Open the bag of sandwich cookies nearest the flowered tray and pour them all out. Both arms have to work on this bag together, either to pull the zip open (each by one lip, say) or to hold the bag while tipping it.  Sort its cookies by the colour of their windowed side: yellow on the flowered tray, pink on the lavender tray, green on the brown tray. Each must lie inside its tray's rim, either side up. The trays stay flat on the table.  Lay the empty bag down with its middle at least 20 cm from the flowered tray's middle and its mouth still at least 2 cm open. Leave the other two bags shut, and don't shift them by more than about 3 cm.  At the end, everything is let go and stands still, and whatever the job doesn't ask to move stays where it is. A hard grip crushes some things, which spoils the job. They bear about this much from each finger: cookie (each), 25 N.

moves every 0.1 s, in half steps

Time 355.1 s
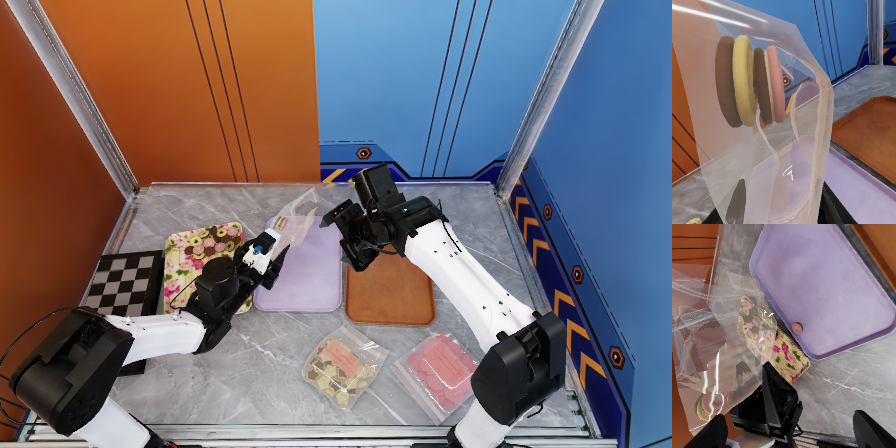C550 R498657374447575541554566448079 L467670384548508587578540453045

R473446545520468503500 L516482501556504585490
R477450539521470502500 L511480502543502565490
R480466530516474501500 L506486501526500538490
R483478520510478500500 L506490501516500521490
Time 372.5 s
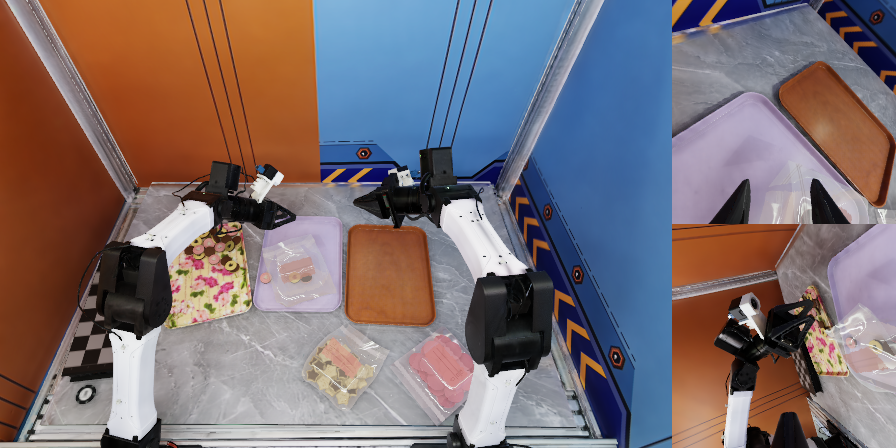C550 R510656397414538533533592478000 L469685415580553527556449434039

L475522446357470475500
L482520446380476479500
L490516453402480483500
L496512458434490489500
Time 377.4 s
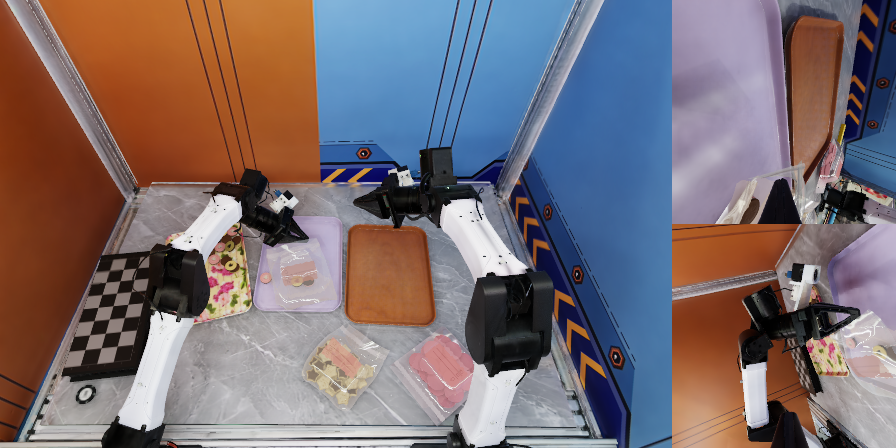C550 R510656397414539533533592478000 L480700407583555493555417490000

L505488494
L502496496
hold
hold
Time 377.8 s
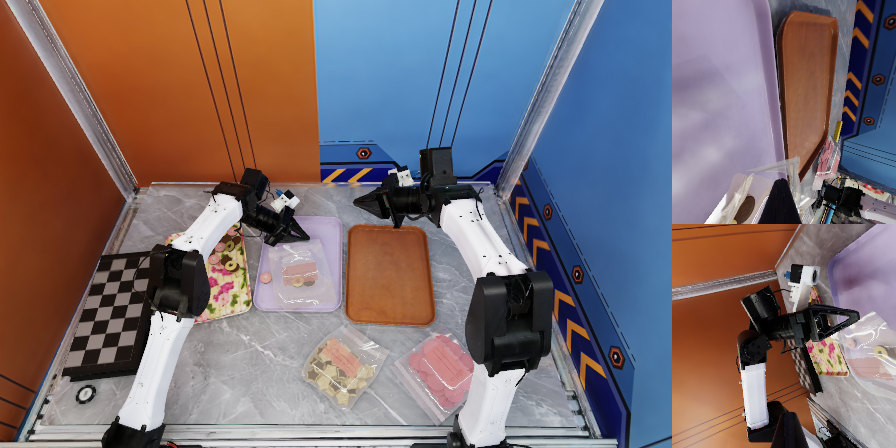C550 R510656397414539533533592478000 L480699407584554492553416490000

hold
hold
L497500500500488500500
L496500498500476500500
L495490496503462500500
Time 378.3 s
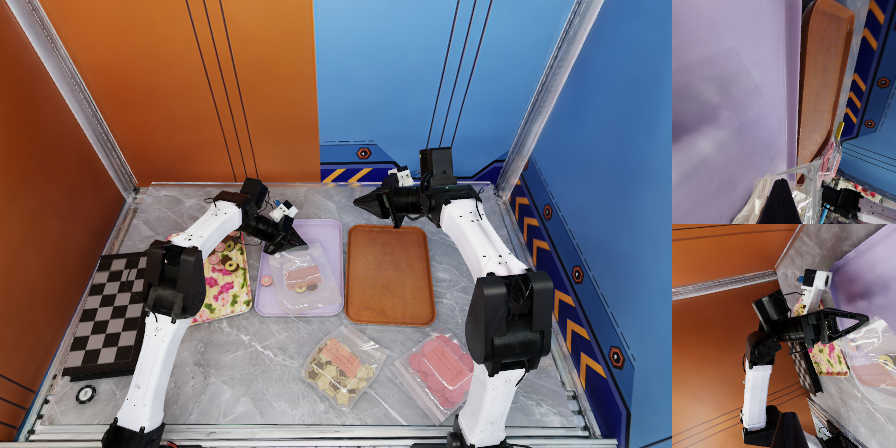C550 R510656397414539533533592478000 L479706402583555492555416500000

L499458516514454499500
L502440536526448498500
L502438546529444499500
L498450544523442501500
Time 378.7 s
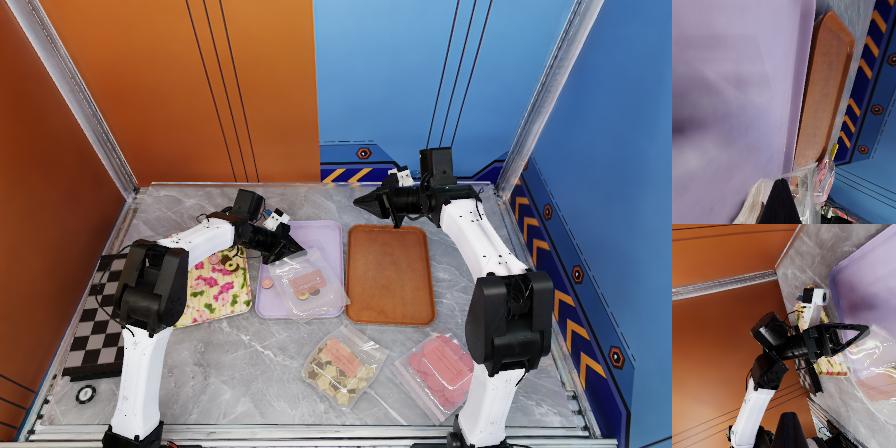C550 R510656397414539533533592478000 L478704399582556510555417510000

L495458544520444500500
L496462538517452500500
L495460536517458500500
L495456536516470498500
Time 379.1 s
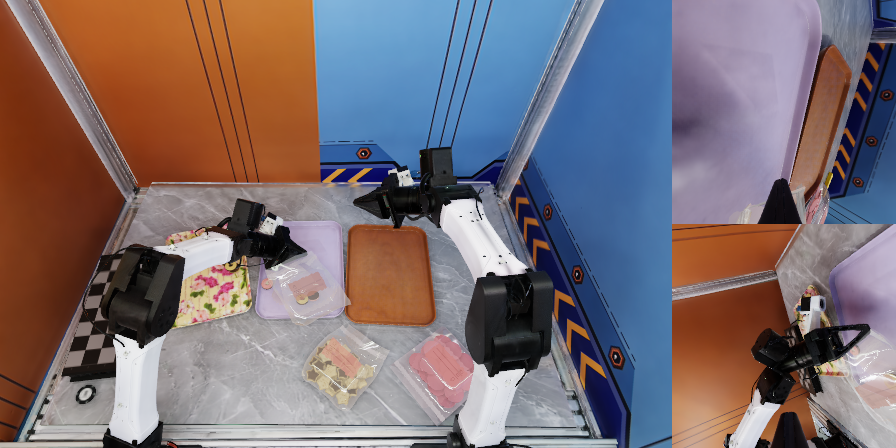C550 R510656397414539533533592478000 L478705400578558525554418519000

L493456535516478498500
L494456529516484498500
L494460522514488499500
L494462519513490500500
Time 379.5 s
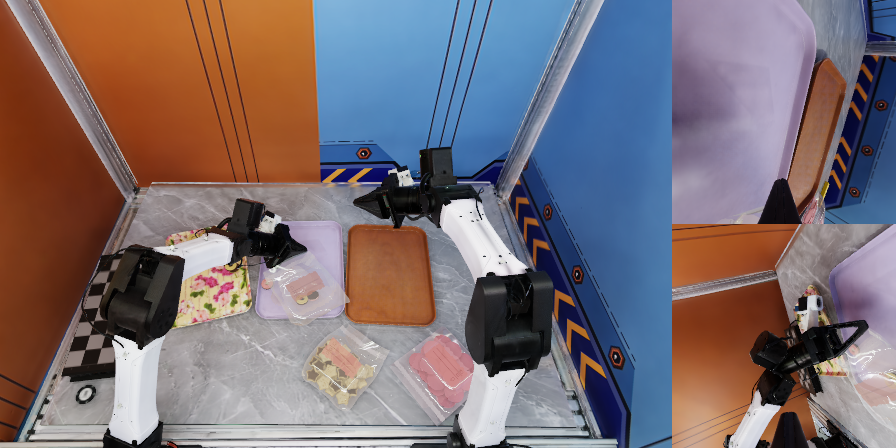C550 R510656397414539533533592478000 L478704402577557529553418520000

L495462516513490500500
L496466515512492499500
L498476511509496498500
L499492506
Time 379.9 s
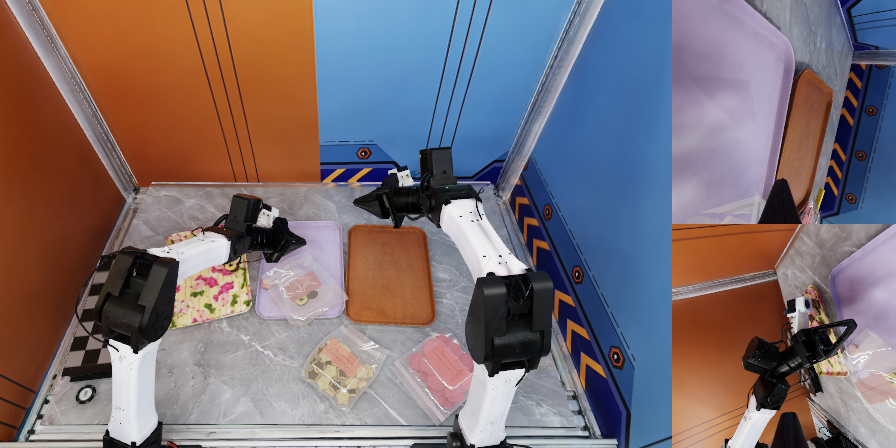C550 R510656397414539533533592478000 L478699404576555535552416517000

L498506501
L499508498
L499508498
L499508498
L499508498
L499508498
L499506498
L499506498
L499506498
L500506497
L496506495496506498536
L494504492495510496536
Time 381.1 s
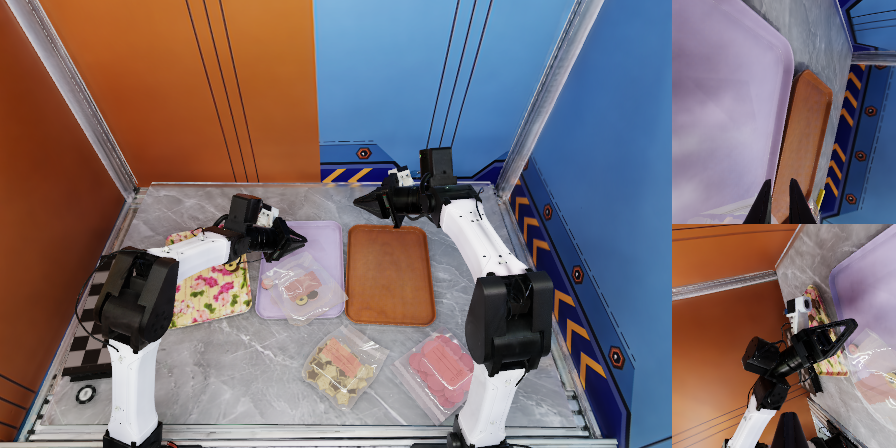C550 R510656397414539533533592478000 L478699403576554535552416516024

L485502484490526490524
L476502478484540485500
L467500475480550480500
L465500466477556475500
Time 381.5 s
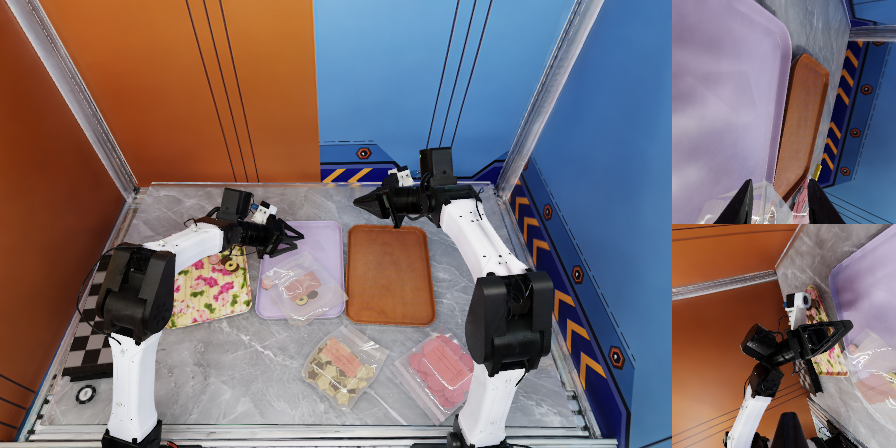C550 R510656397414539533533592478000 L474698404584551520549414513036

L470502450474562475500
L475502439471564471500
L481502437472554476500
L483500433472540479500
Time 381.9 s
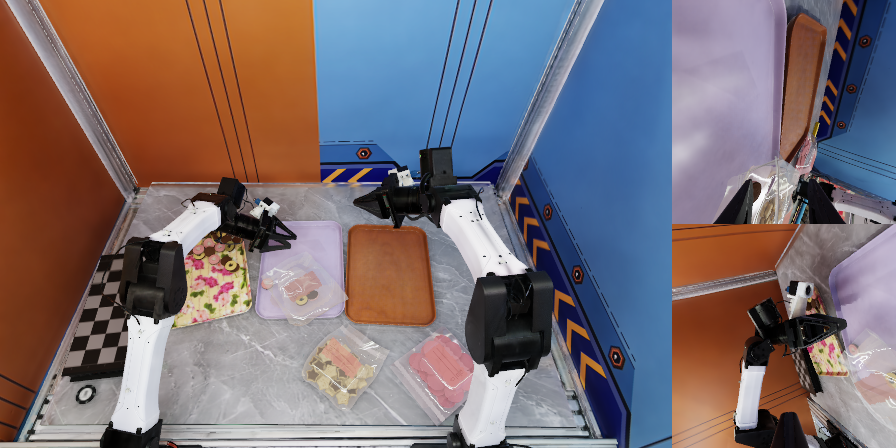C550 R510656397414539533533592478000 L470699403590543494544410505036

L489496436474526485500
L495490449479514488500
L498488467486508491500
L497490480488504491500
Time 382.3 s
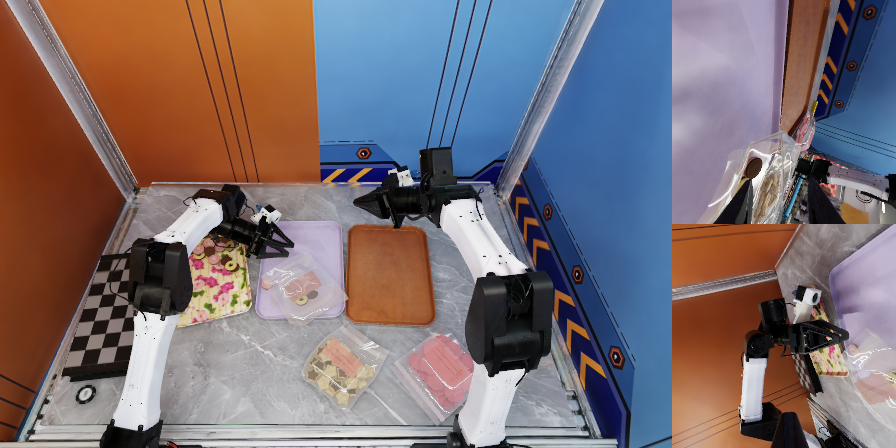C550 R510656397414539533533592478000 L469699397590540484541409506036

L498492487490502493500
L498494491490500493500
L498498494491498494500
L498502497492498496500
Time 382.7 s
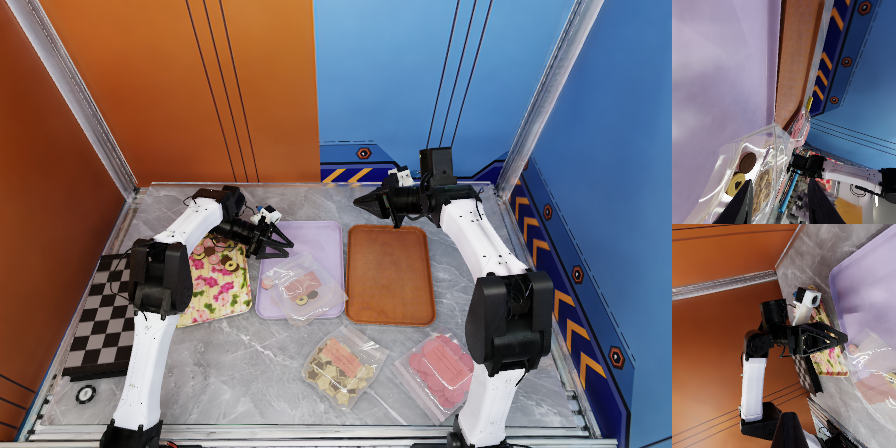C550 R510656397414539533533592478000 L469697396591537482539408508036

L499502498494498499500
L499504498
L499506498
L499504498
L499504498
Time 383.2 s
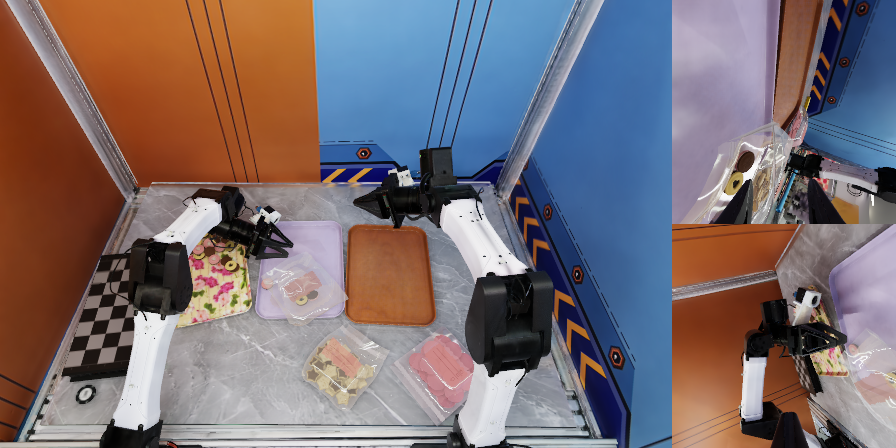C550 R510656397414539533533592478000 L469697396591536482538408509036

L499504498
L500504500
hold
hold
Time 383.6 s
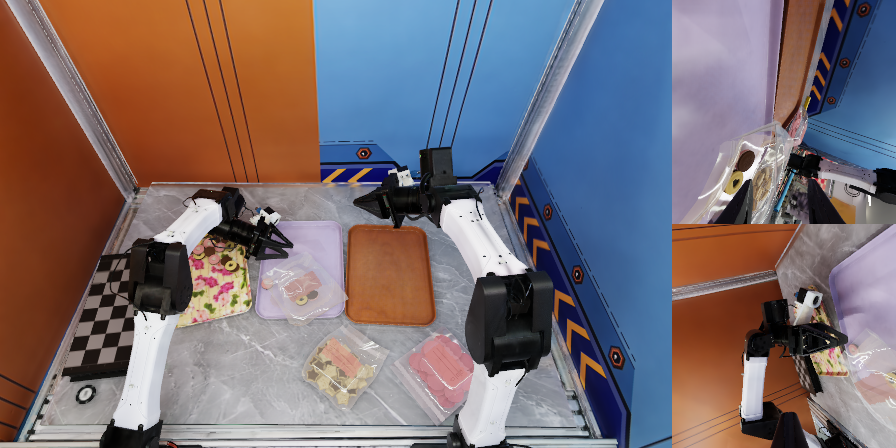C550 R510656397414539533533592478000 L469698396591536482538408511036

hold
L504504499503502500492
L512508499503502500492
L524516495503502500495
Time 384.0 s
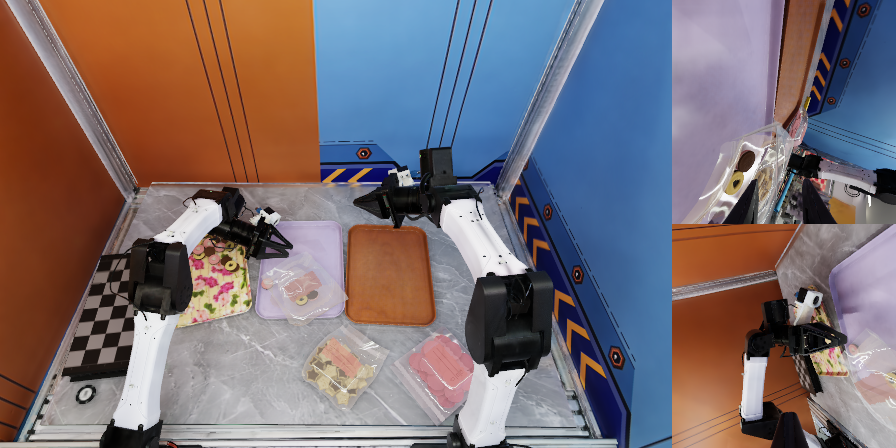C550 R510656397414539533533592478000 L469699396591536482538408511029

L537522493
L544516495
L553500498509502498500
L547484503513500498500
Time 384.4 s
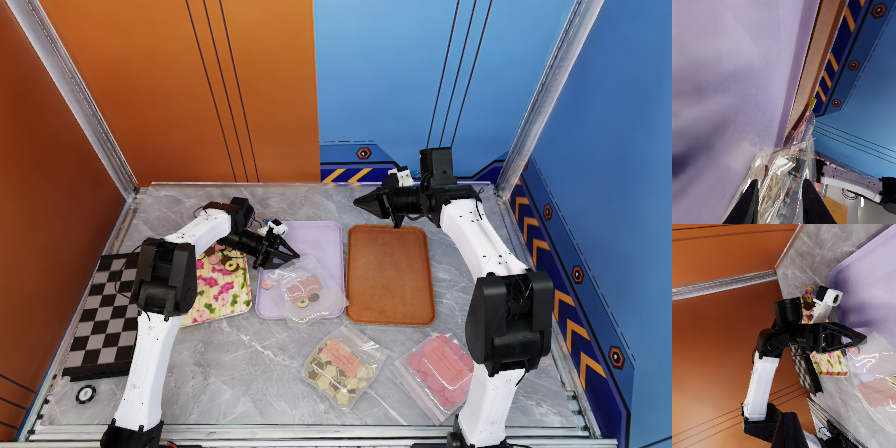C550 R510656397414539533533592478000 L474707393591536480540410516029

L535474507513500498500
L521460512515500496472
L514450515518500497472
L511450512518500497489
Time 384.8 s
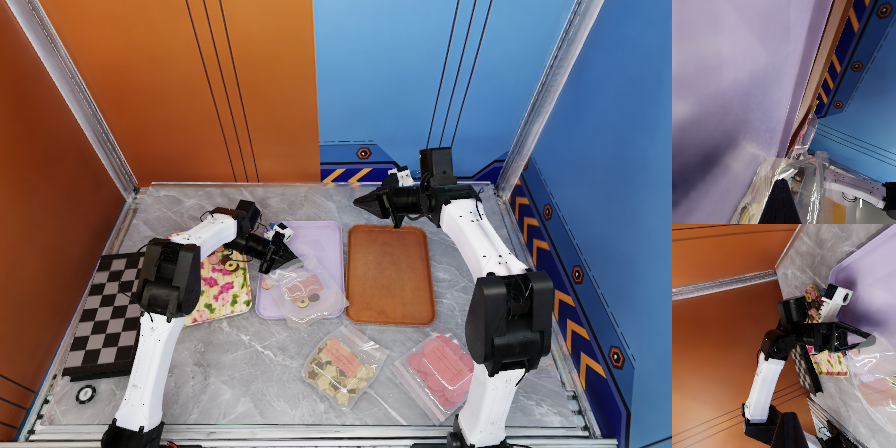C550 R510656397414539533533592478000 L477709393591536480540410517000

L510450510516500498500
L509450508515502496500
L508452507513502498500
L505458506513502498500
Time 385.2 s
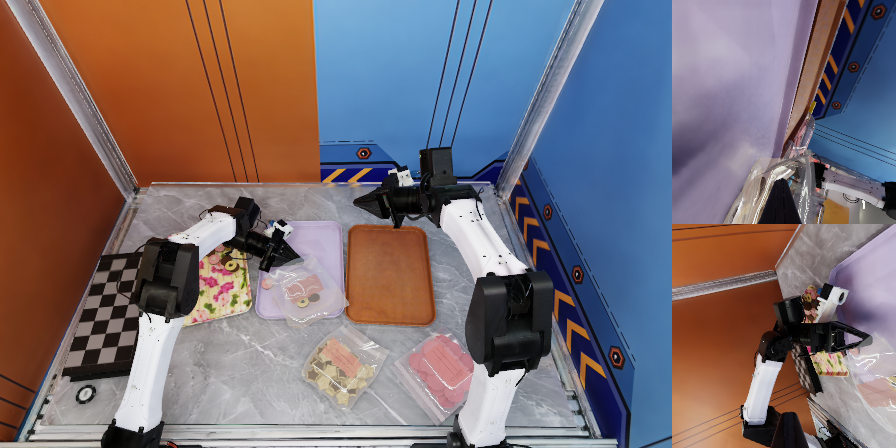C550 R510656397414539533533592478000 L477706394591536481539409514000

L504468505512500499500
L504482502507500500500
L504496502
L502512499
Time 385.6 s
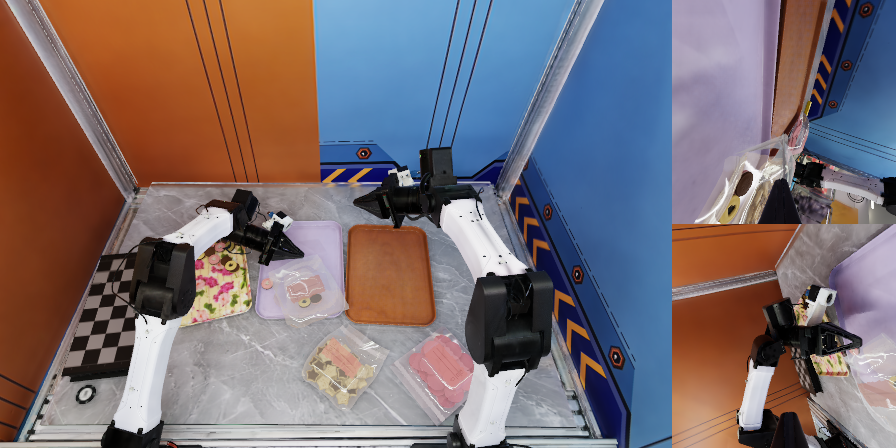C550 R510656397414539533533592478000 L477701395592536483538408510000

L500516497
L499516498
L499516498
L499516498
L499516498
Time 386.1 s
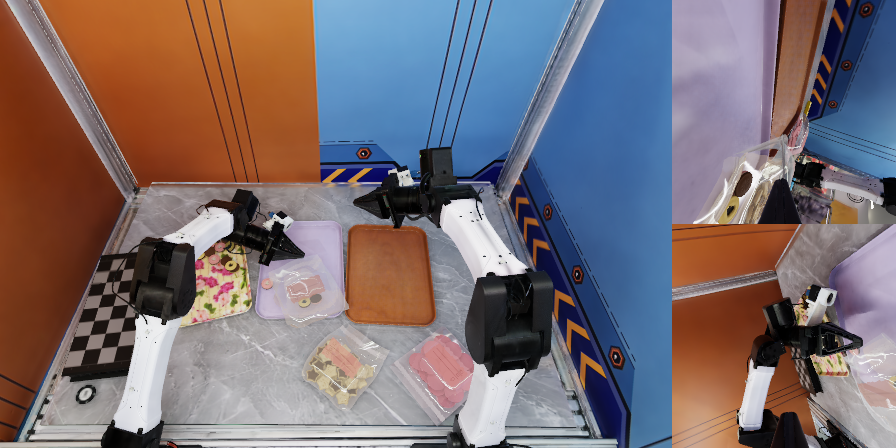C550 R510656397414539533533592478000 L478701394592536483538408510000

L499514498
L499514498
L499512498
L499512498
L499510498
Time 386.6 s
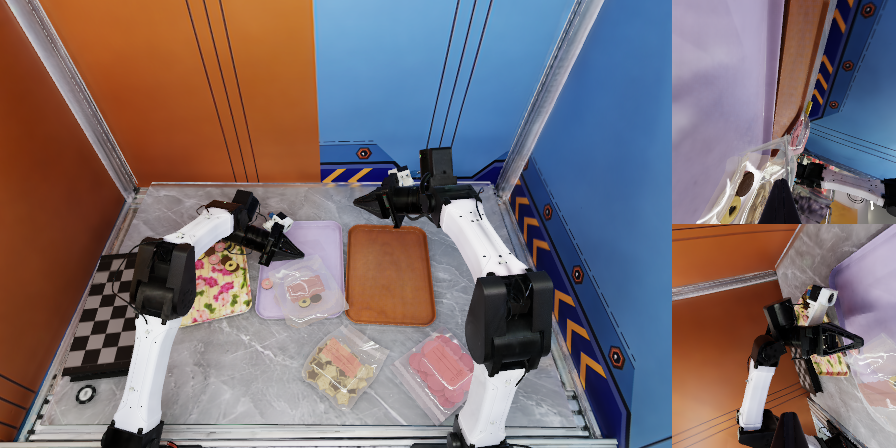C550 R510656397414539533533592478000 L477701394592536483538408510000

L500510500
L500508500
L500504500
hold
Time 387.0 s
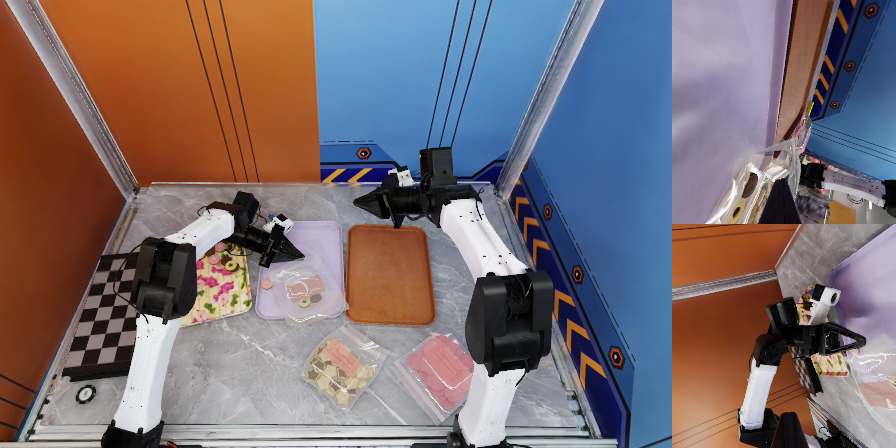C550 R510656397414539533533592478000 L477703394591537483539408511000

hold
hold
L497492500505506496540
L492486499507510492540
L487478500512514489528
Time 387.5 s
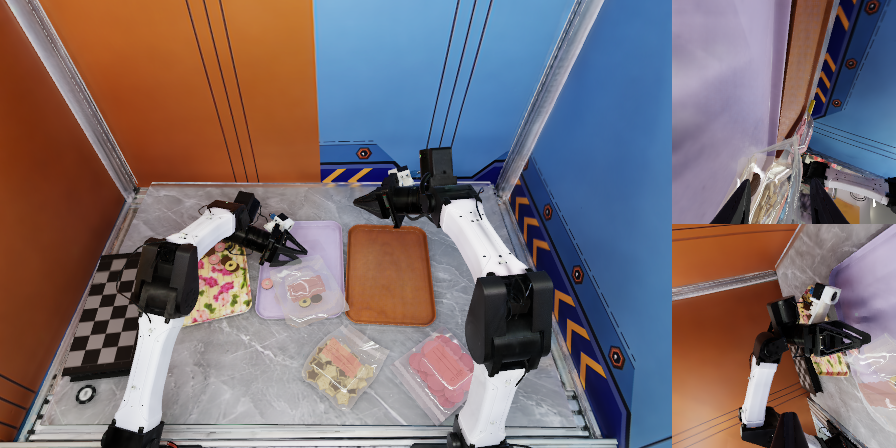C550 R510656397414539533533592478000 L478703395591537481539408508040

L484472495512514486500
L488470491508512487500
L488472491502506489500
L501480492500502490500
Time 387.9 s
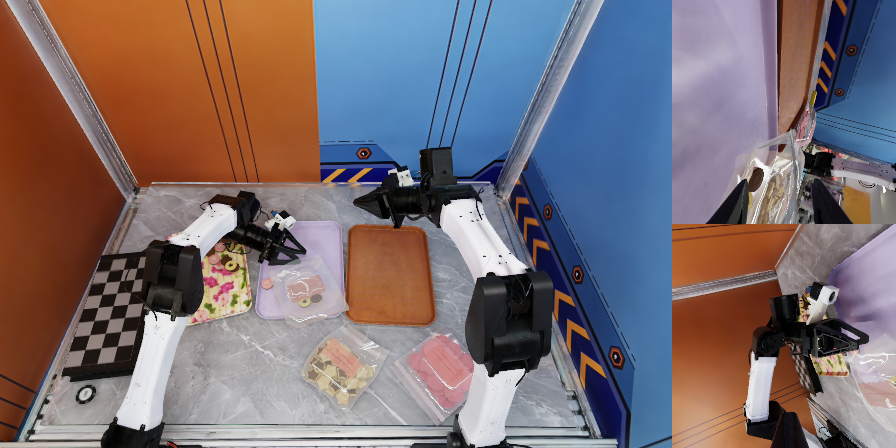C550 R510656397414539533533592478000 L477702394591536477537407502042

L513486490498500491500
L520488490498500491500
L524478495501500492500
L526464498506500491500
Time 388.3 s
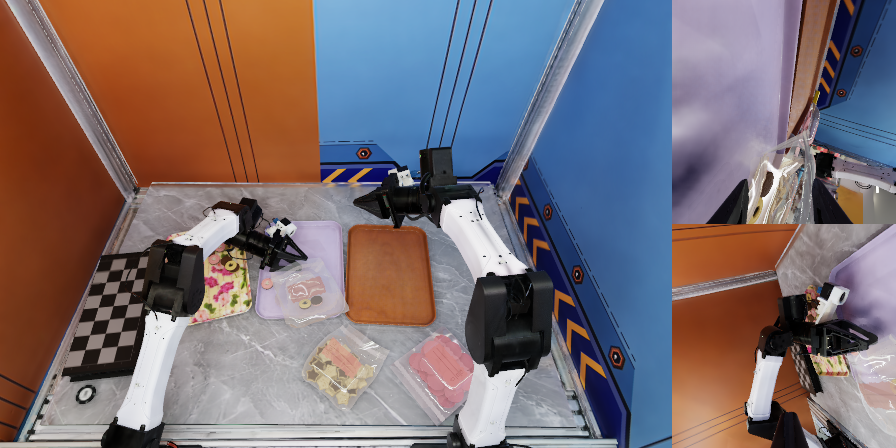C550 R510656397414539533533592478000 L478707392590535476537407505042

L520458500507500490500
L518454501507500490500
L518448504510498490500
L520446503510498490500
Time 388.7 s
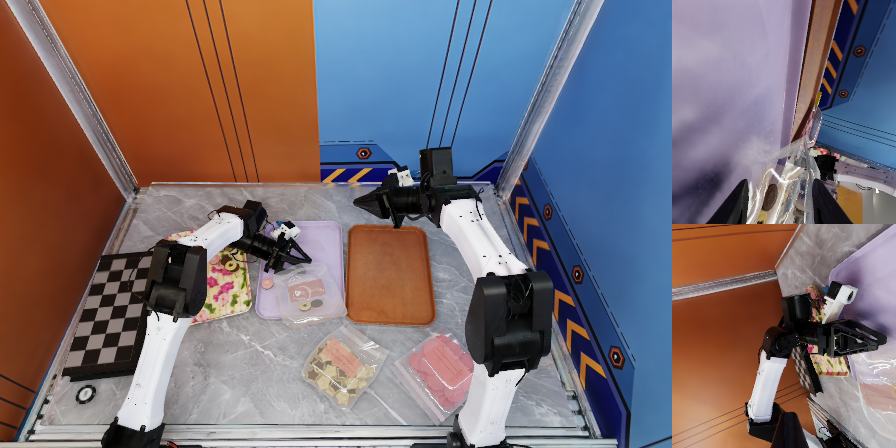C550 R510656397414539533533592478000 L480709392590535476538408506042

L520446500509500488500
L516444505510500490500
L509444506510500490500
L506444505507500490500
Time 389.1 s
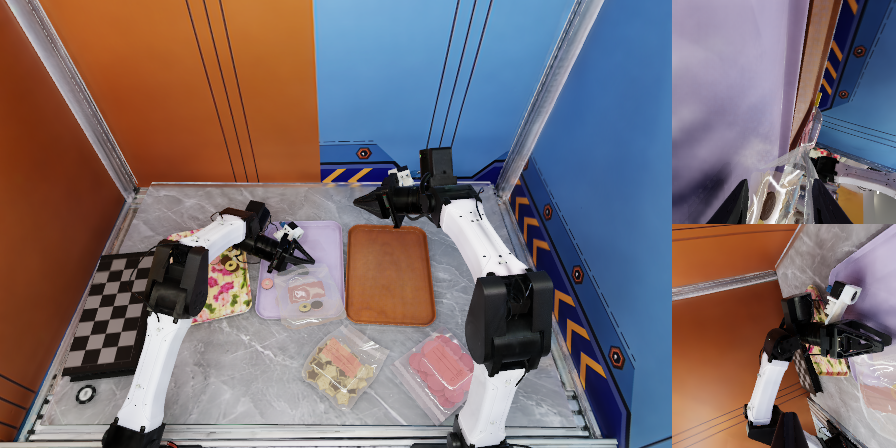C550 R510656397414539533533592478000 L482710391591535476537407505042

L504444505507500490500
L502444503507500490500
L504444502507500490500
L502448503507500492500
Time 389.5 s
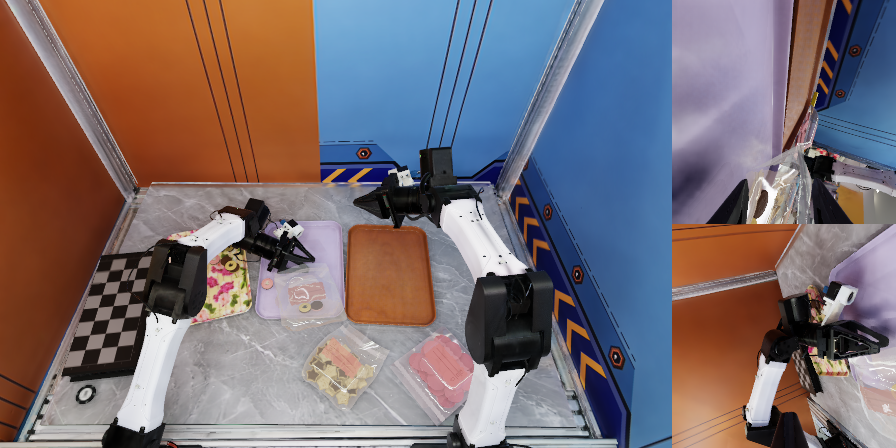C550 R510656397414539533533592478000 L482706392591534477535407504042

L502462503505500494500
L501484502
hold
L498506501
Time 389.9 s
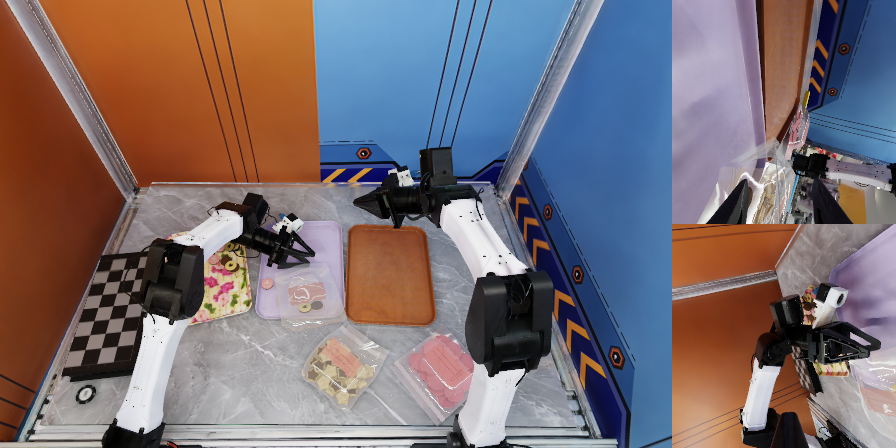C550 R510656397414539533533592478000 L483702392592532477533406502042

L500508500
L500508500
L500508500
L498508501
L500506500
L500506500
L500506500
L500506500
L488498507
L476490511
L449472518501498502500
L422468518497494502500
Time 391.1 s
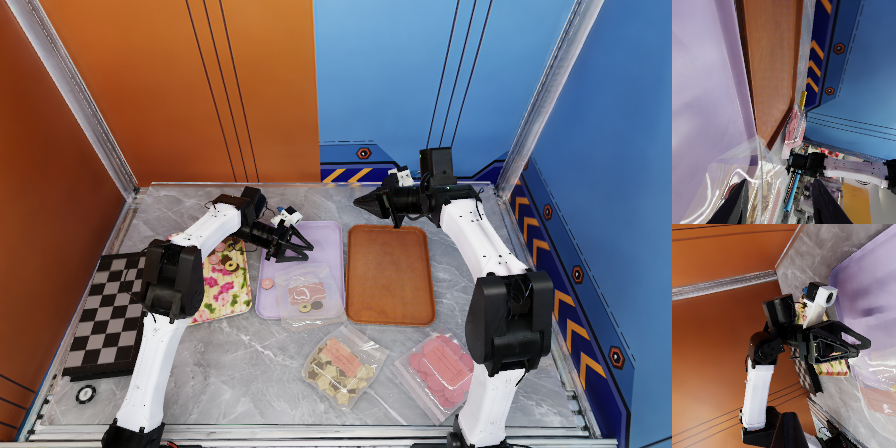C550 R510656397414539533533592478000 L480696394592532478532405499042

L399466485496478508538
L391466451497462512538
L399454411503446518521
L411418424528436521500
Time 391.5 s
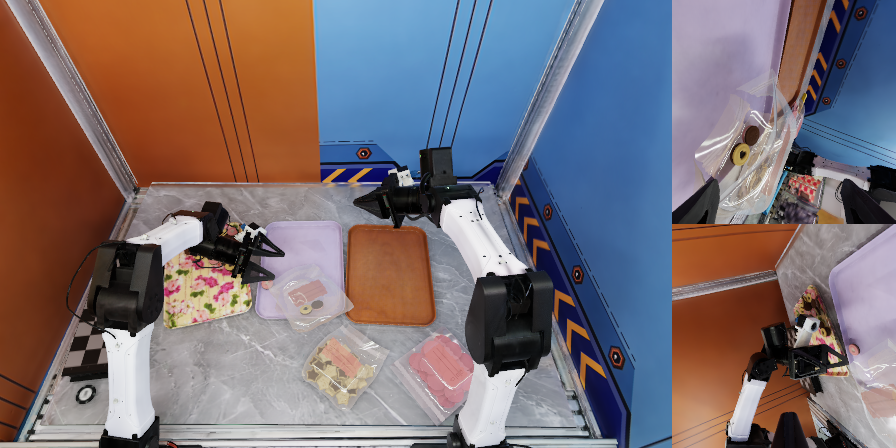C550 R510656397414539533533592478000 L462694380593537492537409518080

L441432427537428520500
L461468427533422518500
L490518423521418512500
L510538426516418508500
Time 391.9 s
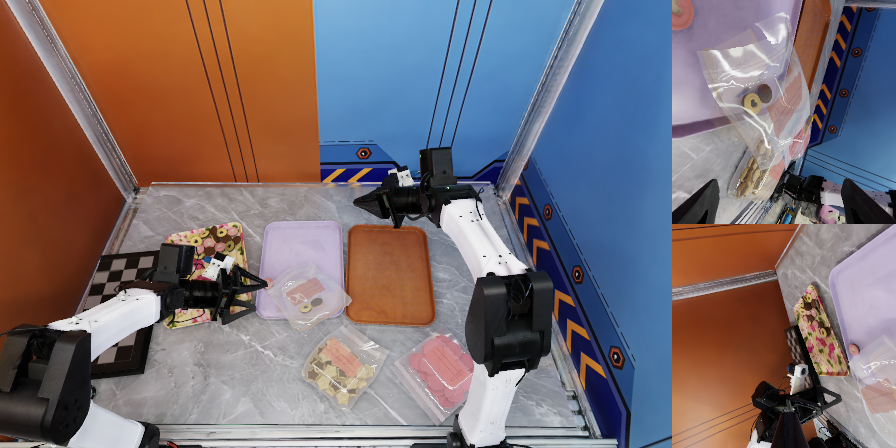C550 R510656397414539533533592478000 L457692356585546524541412522080

L521534427517418502500
L515522434520414500500
L502504466522420496500
L491494492518426494500
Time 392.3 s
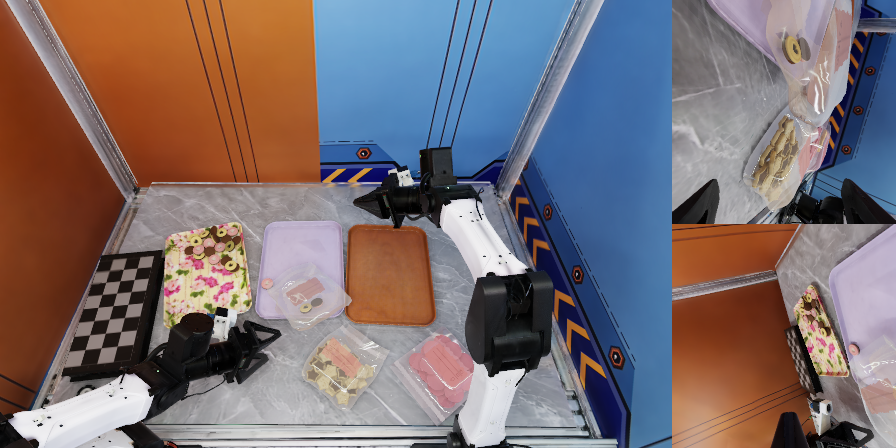C550 R510656397414539533533592478000 L464701334575549544540413528080

L479486528514440492500
L471484541512452493500
L473484540511466494500
L480486530512476496500
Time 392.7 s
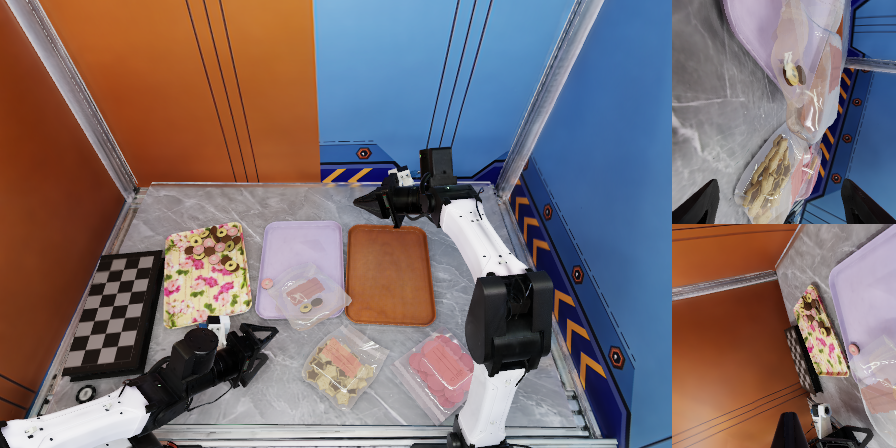C550 R510656397414539533533592478000 L463700336567548557534412533080

L484488522510484497500
L486488518510486497500
L490490513509490498500
L494490509506494498500
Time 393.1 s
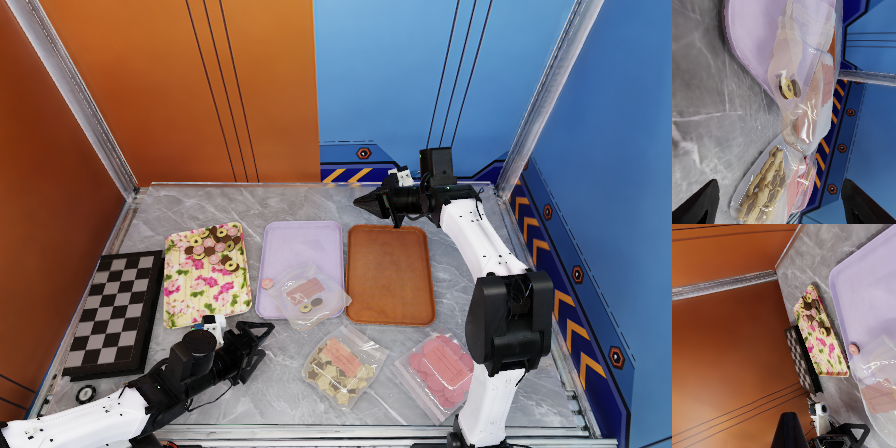C550 R510656397414539533533592478000 L461699338564545562532411532080

L498494507
L500496503
hold
L500502497
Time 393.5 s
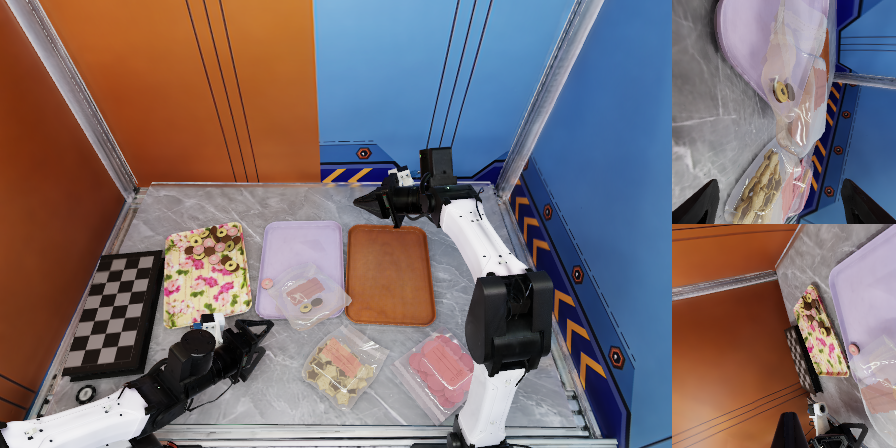C550 R510656397414539533533592478000 L461698339563543564531410531080

L500502497
L500502497
L500504497
L500504497
L500504497
L500504497
L500504497
L508506501502500499500
L516508505505498496500
L538510517512494489500
L554504529523488481500
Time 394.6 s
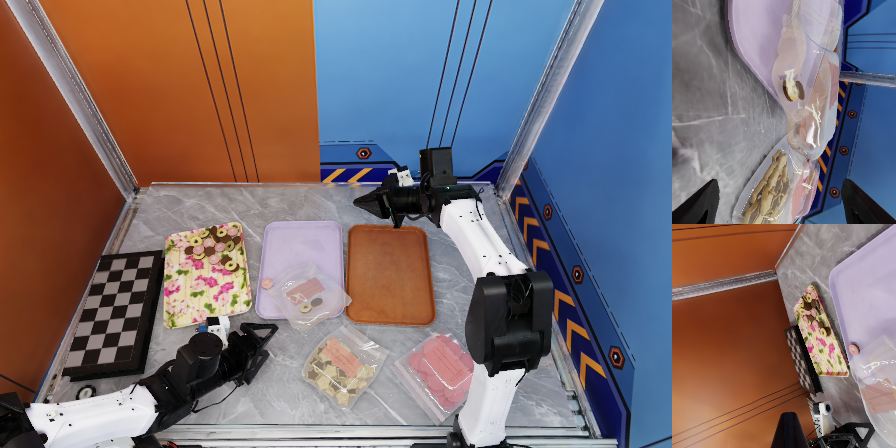C550 R510656397414539533533592478000 L464704339563546563532411532080

L565488544530484473500
L566464555537480465500
L559442566537480463500
L556446568531482467500
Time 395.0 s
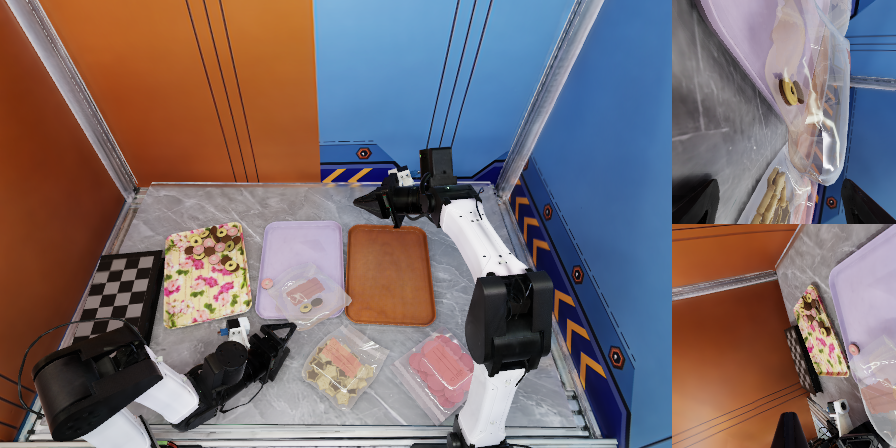C550 R510656397414539533533592478000 L473708344563535570525406525080

L548450569525486474500
L547452567521490477500
L545462564517492482500
L543476561515494486500
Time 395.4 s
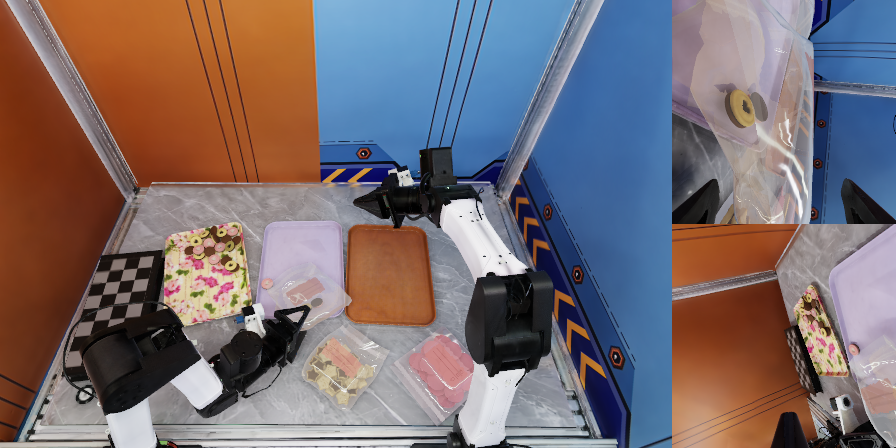C550 R510656397414539533533592478000 L482704353563523574516403517080

L531486549510494490500
L521492539508494494500
L511490524506496495500
L506490518506496495500
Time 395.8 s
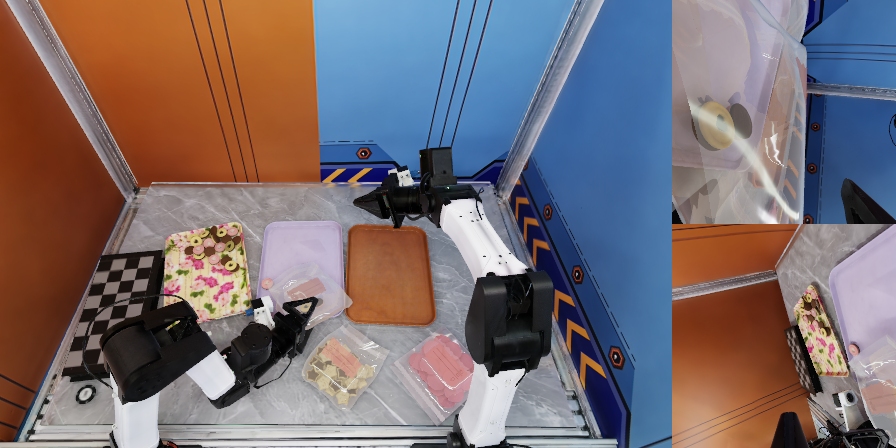C550 R510656397414539533533592478000 L485704357563520575513402516080

L501492514505496496500
L500494513506496498500
L500494513506496498500
L500494513
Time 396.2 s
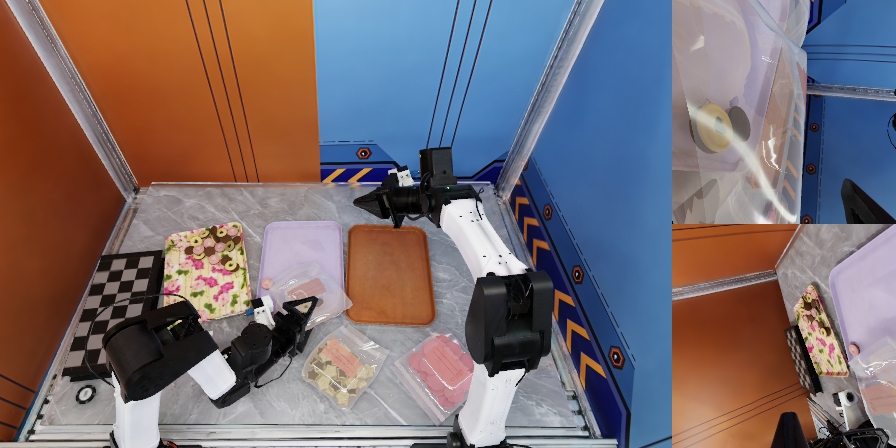C550 R510656397414539533533592478000 L485704358563520575512402515080

L500494510
L500492507
L500494503
hold
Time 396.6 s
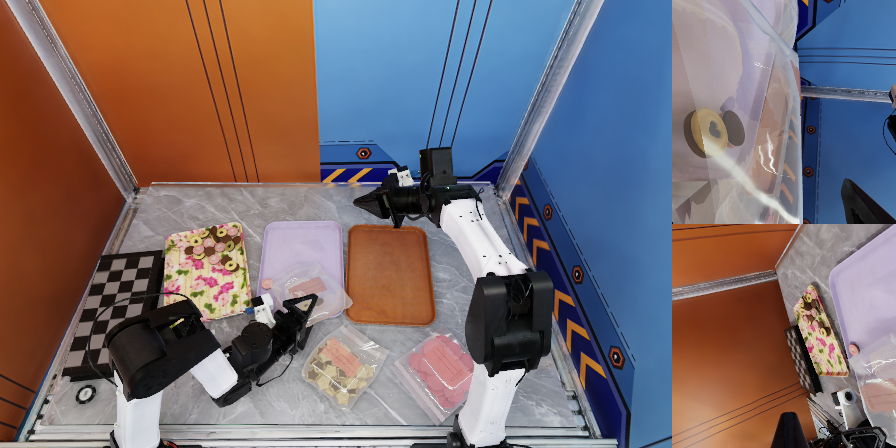C550 R510656397414539533533592478000 L485703359562518577512402513080

hold
hold
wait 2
L498502504497496500500
L494502509497490500500
